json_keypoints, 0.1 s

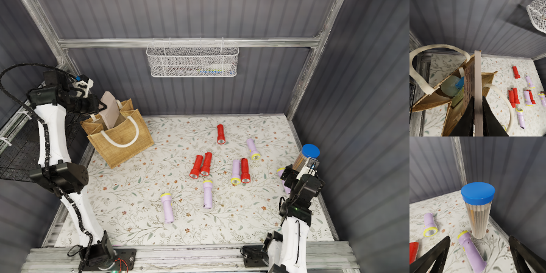R 262 -460 165, 81 -49 -32, -51 -86 0, 90. L 506 354 315, 63 -33 -70, -11 -93 34, 10. Camera -124 -66 872, 64 0 -77, -2 -100 -1
{"right": {"points": [164.9, -401.2, 202.8, 290.9, -412.3, 164.7, 234.1, -507.0, 164.6]}, "left": {"points": [429.7, 393.5, 399.0, 504.2, 339.9, 320.1, 507.4, 368.3, 309.8]}}

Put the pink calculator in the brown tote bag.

{"right": {"points": [164.9, -401.1, 202.8, 291.1, -412.1, 164.7, 233.9, -507.3, 164.6]}, "left": {"points": [431.2, 394.7, 401.4, 508.4, 347.6, 321.8, 510.7, 366.4, 315.4]}}
